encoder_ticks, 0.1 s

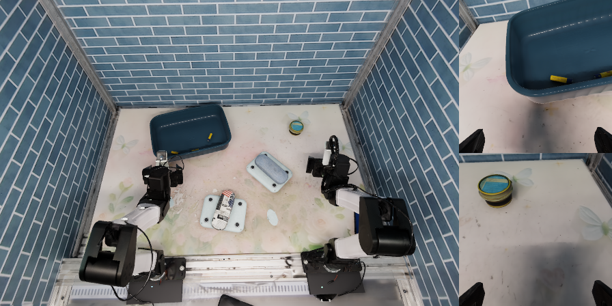R joints -5 85 26 27 2 0, 378 -346 77, 84 -11 -53, -12 -99 2, 92. L joints -10 78 22 26 -17 1, 362 296 97, 87 15 -47, 8 -98 -17, 92. Camera -112 43 980, 51 -1 -86, -4 -100 -1
1995,3014,2342,2355,2074,2046,92,1939,2934,2303,2342,1855,2062,92

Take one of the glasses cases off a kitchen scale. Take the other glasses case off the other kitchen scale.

2039,2983,2423,2157,2078,2010,92,1860,2879,2377,2079,1811,1995,92
